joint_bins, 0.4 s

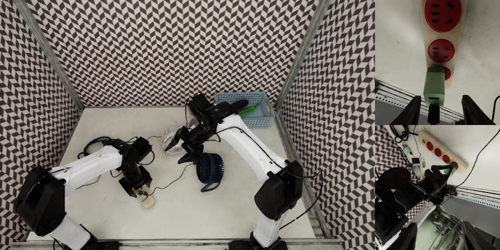R joints 32 101 103 -74 -45 60, 254 -4 268, -20 72 -67, -42 -68 -60, 60. L joints -34 92 64 -65 10 -75, 201 138 86, -17 -12 -98, 67 -74 -3, 55. Camera -115 -55 875, 64 1 -77, 0 -100 -1

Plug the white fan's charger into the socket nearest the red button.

128 128 128 128 128 128 161 140 96 110 135 90 151 149
